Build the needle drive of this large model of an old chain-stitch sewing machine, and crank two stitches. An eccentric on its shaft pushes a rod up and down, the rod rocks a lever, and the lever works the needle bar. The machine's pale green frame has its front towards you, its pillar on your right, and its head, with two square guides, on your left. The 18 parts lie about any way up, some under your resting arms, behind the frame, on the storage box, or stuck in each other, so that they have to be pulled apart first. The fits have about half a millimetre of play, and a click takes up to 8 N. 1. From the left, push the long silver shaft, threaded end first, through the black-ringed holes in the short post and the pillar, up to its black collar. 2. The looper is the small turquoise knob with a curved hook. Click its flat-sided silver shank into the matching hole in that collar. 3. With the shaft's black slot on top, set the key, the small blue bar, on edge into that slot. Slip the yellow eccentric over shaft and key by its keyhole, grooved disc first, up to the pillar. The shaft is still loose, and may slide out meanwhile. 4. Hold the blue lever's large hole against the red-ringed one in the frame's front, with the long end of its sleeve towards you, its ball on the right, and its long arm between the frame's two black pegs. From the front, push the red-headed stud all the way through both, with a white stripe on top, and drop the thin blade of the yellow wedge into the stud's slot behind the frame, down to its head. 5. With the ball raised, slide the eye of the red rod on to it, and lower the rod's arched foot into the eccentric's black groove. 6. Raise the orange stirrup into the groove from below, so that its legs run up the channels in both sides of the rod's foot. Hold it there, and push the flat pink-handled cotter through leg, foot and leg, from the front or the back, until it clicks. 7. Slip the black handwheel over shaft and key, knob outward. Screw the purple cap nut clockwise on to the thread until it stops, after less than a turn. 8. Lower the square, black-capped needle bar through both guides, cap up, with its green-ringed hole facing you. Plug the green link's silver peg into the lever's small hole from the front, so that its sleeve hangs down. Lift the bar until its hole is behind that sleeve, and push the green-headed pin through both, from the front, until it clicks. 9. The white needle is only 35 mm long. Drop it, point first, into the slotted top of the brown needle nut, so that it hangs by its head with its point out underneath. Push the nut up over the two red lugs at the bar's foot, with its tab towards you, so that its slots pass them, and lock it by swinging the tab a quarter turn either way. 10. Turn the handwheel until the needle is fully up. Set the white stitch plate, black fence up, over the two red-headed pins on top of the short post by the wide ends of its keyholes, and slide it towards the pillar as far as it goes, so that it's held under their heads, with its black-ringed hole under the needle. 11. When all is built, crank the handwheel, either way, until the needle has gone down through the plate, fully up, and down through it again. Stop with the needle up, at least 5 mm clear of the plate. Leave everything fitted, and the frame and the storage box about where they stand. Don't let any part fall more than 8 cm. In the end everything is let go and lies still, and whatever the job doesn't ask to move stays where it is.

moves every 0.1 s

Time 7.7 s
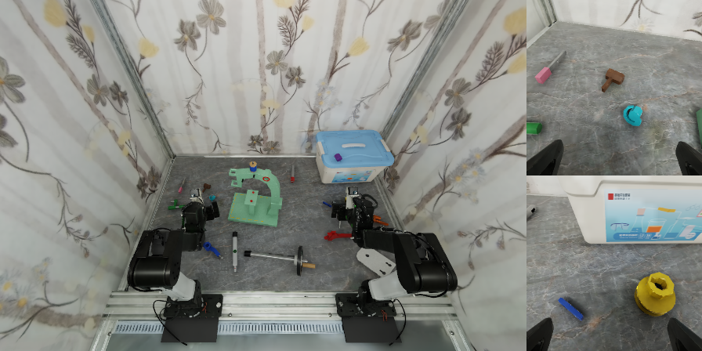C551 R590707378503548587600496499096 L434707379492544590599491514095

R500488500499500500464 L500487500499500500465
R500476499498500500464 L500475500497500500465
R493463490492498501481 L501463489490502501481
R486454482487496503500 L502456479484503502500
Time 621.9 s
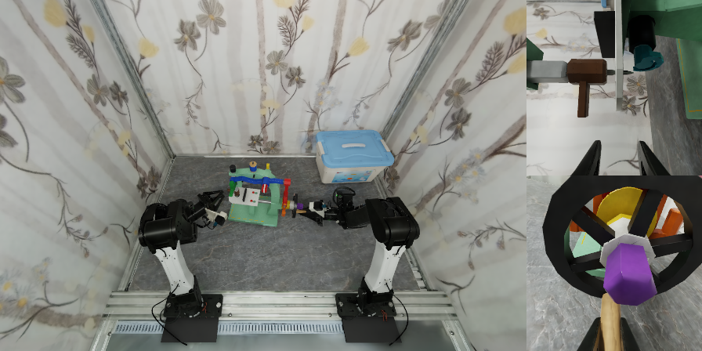C551 R541711368405525520514476596017 L457694381574502568499600498032

R499499496
R499499493
R498497486
R498495482
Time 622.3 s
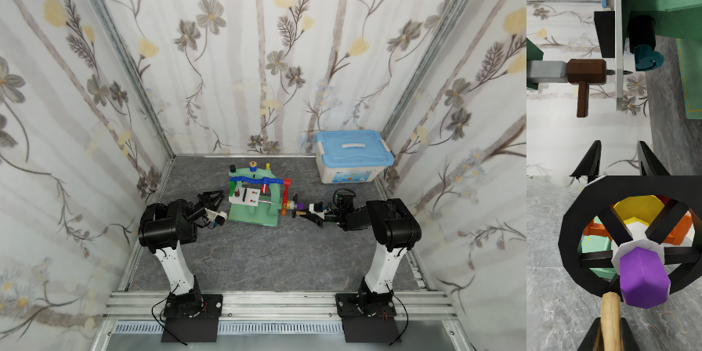C551 R541711365405525520514475596017 L457694381574502568499600498032

R498490479
R498487479
R498482481
R499478484
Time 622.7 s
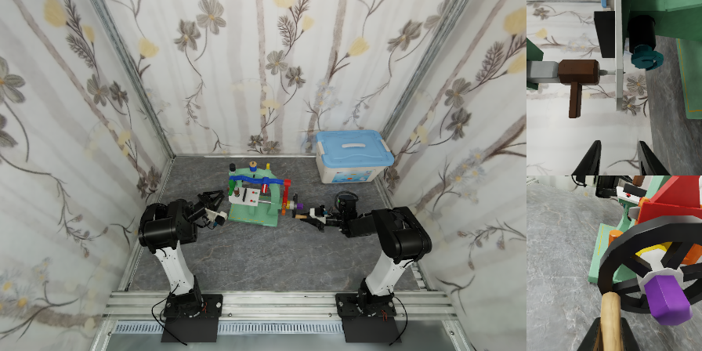C551 R540706358405525521514473595017 L457694381574502568499600498032

R499476489
R500474493
R500475499497500500490
R501474504496500500490
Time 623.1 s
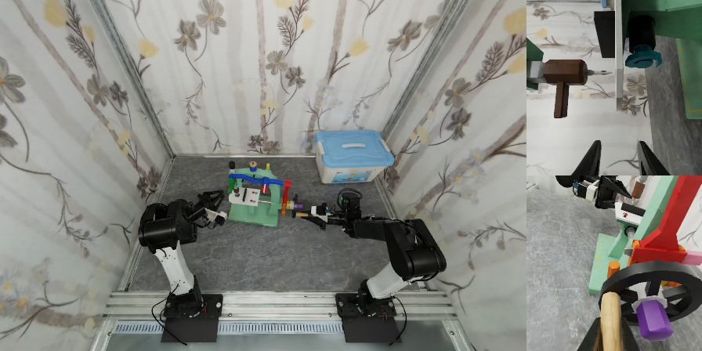C551 R539697357406525523515471595017 L457694381574502568499600498032

R502475510495499501490
R503475515496499501490
R503477520498498502490
R504479525
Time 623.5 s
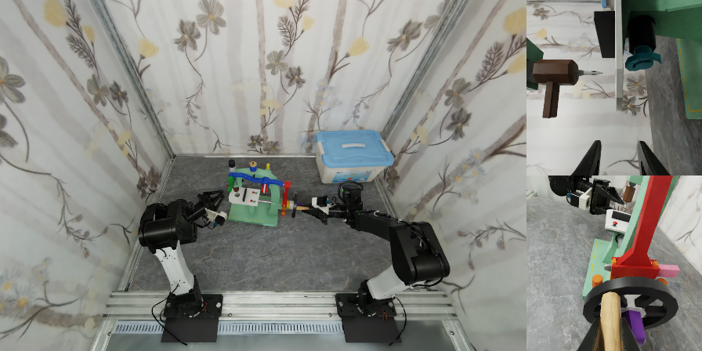C551 R540690361406526522516475596017 L457694381574502568499600498032

R505486528
R504493529500497502490
R504499530501497502490
R504505529501497502490
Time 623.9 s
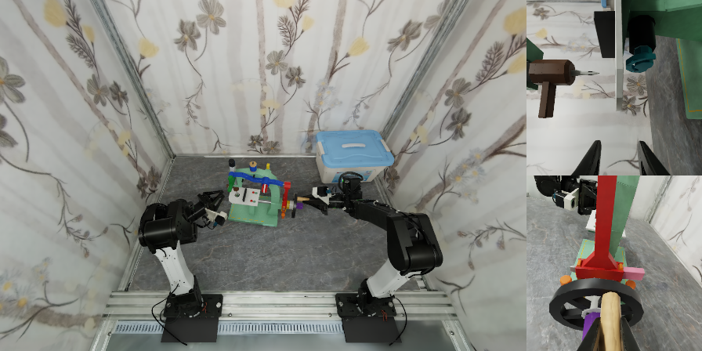C551 R541688370406527522516476596017 L457694381574502568499600498032

R504511527501497502490
R504516525501498502490
R504522521501498502490
R503526518502498502490
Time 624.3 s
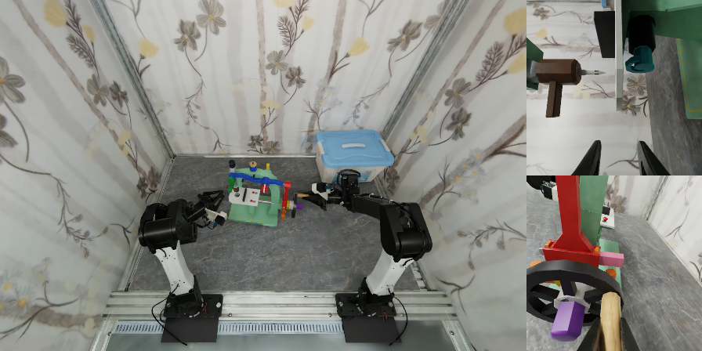C551 R542693377406526522516476596017 L457694381574502568499600498032

R502530512502498501490
R501532506502498501490
R500531499502497502490
R499532493502498502490
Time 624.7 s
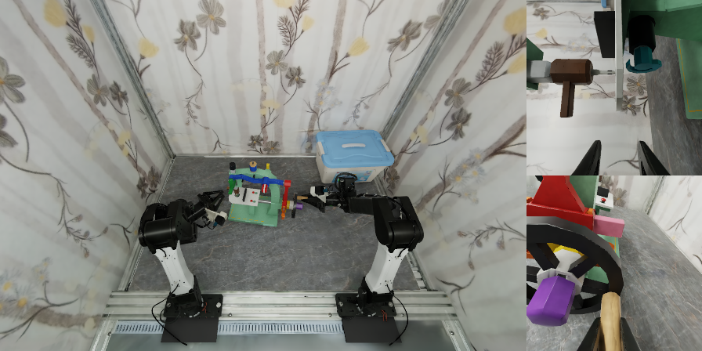C551 R543702379406527522516476596017 L457694381574502568499600498032

R499530487502498502490
R498527482501498502490
R497520478501498502490
R496516475501498502490
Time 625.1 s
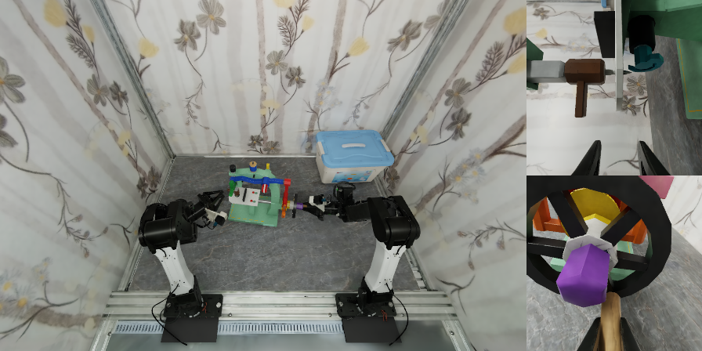C551 R542710372406527522515476596017 L457694381574502568499600498032

R496508473502498502490
R497502475
R497495476
R498491477
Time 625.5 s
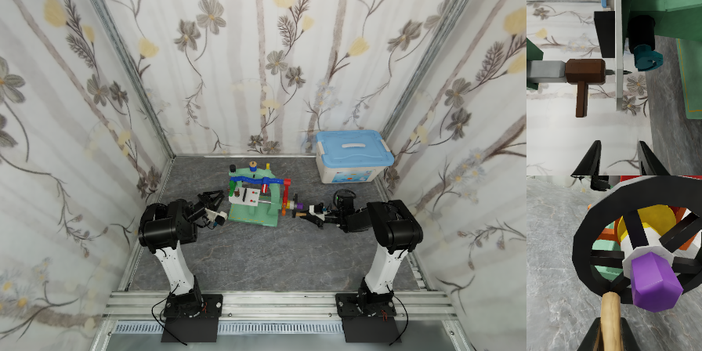C551 R540710363405525520514474596017 L457694381574502568499600498032

R498486479
R498483481
R499479486
R499476489497500501490
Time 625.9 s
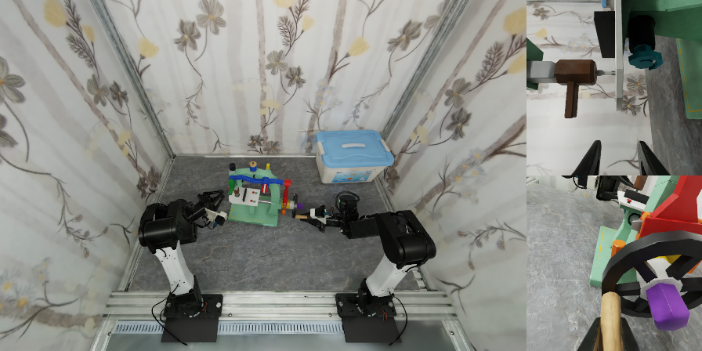C551 R540703357406525522514472595017 L457694381574502568499600498032

R500475494496500501490
R500474498496500501490
R501475505496500501490
R502474509495499501490
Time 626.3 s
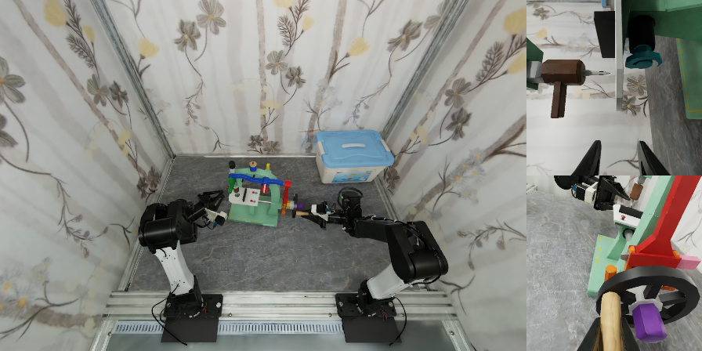C551 R539695357406525523515472595017 L457694381574502568499600498032

R503475515496498501490
R503475520498498502490
R504481520
R503489516
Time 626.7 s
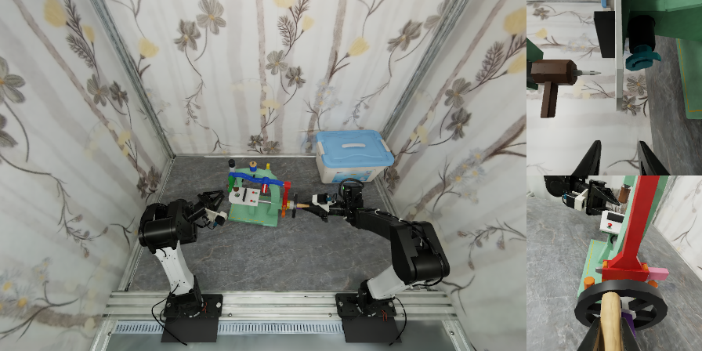C551 R540689362406527523516475595017 L457694381574502568499600498032

R502494512500497502490
R502494513501497502490
R502495511501497502490
R502496512501498502490
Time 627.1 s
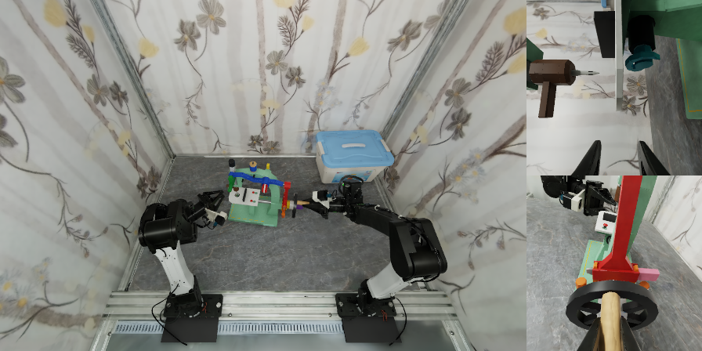C551 R540688365406527522516476596017 L457694381574502568499600498032

R502498512502498502490
R502499512502498502490
R502499510502498502490
R502499508
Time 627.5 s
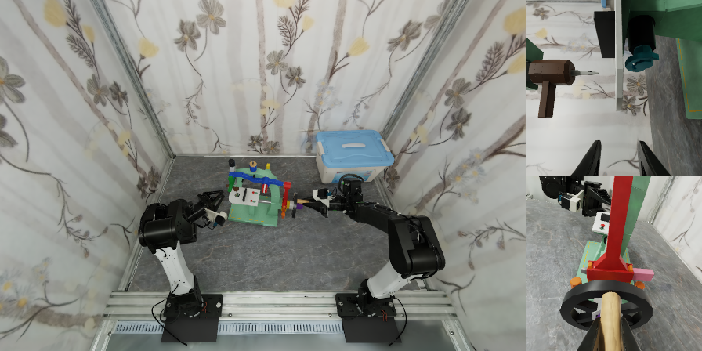C551 R541688366406526521515476596017 L457694381574502568499600498032

R501499507
R501499507
R501499507
R501499505
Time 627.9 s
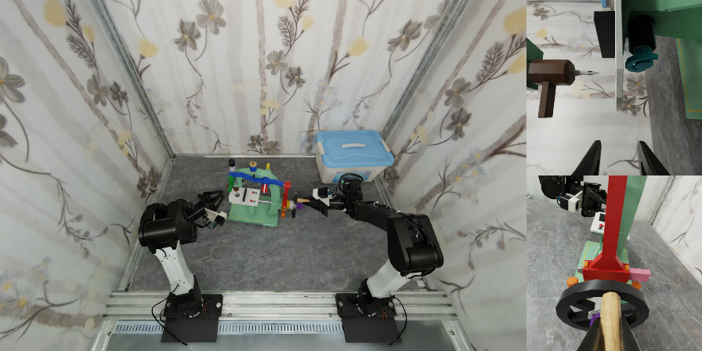C551 R541688367406525521515476596017 L457694381574502568499600498032

R501499502
hold
hold
hold
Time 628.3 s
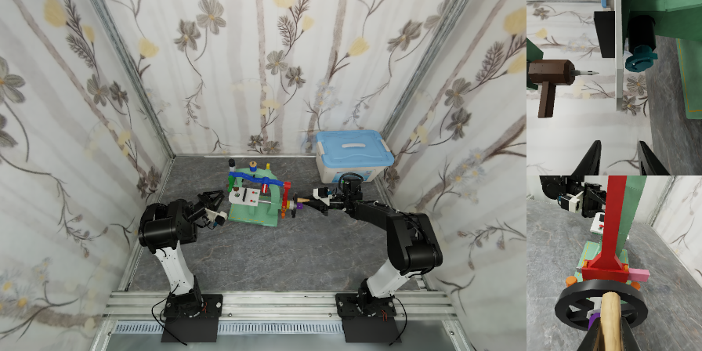C551 R541688368405525520514475596017 L457694381574502568499600498032

R500499501500500500525
R500499501500500500525
R500499501500500500518
hold
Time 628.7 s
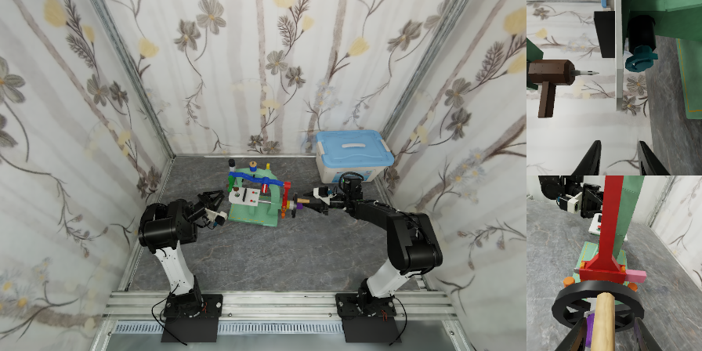C551 R541688368405525521514475596040 L457694381574502568499600498032

R500502499
R500502499
R500502499
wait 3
R511498498 L494498500
R523496497 L488496500
R531493496 L484495500
R529491494 L484494500
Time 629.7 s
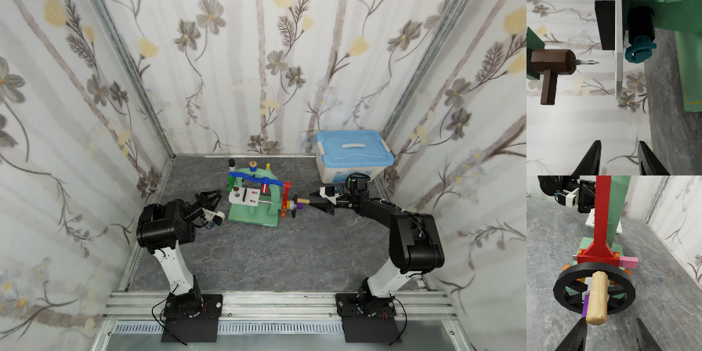C551 R549687369406525523517475595040 L453694381573502568500600497032

R522492490 L488493500
R515494488 L492493499
R512495488 L493492499
R510496490 L493492499
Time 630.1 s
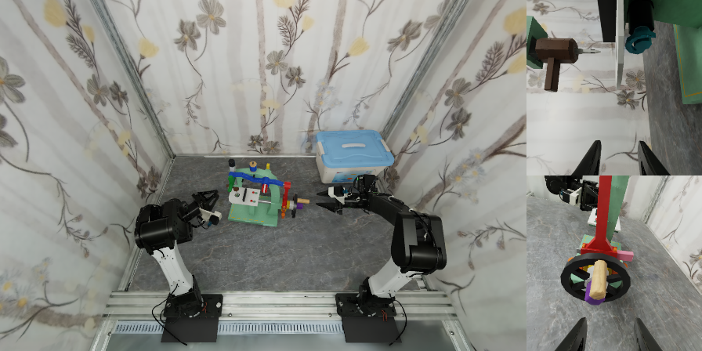C551 R555685368406525522515474595040 L451694381573503568500600496032

R509497492 L493491500
R508498492 L493490500
R507498493 L494490500
R507498493 L494490500
